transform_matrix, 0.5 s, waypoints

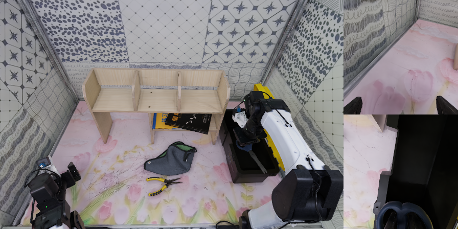R 293 -325 191, 17 -7 -98, 22 -97 10, 12. L 212 418 119, 82 43 -38, 47 -88 1, 88. Camera -117 -17 799, 68 -2 -73, -2 -100 1
right matrix: 0.960 0.220 0.172 0.293 0.234 -0.970 -0.066 -0.325 0.153 0.104 -0.983 0.191; gripper: 0.012
left matrix: 0.335 0.471 0.816 0.212 0.188 -0.882 0.432 0.418 0.923 0.008 -0.384 0.119; gripper: 0.088

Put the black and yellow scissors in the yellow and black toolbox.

right matrix: 0.967 0.115 0.229 0.377 0.144 -0.983 -0.115 -0.362 0.212 0.145 -0.967 0.144; gripper: 0.000
left matrix: 0.339 0.471 0.814 0.212 0.190 -0.882 0.431 0.417 0.921 0.008 -0.389 0.118
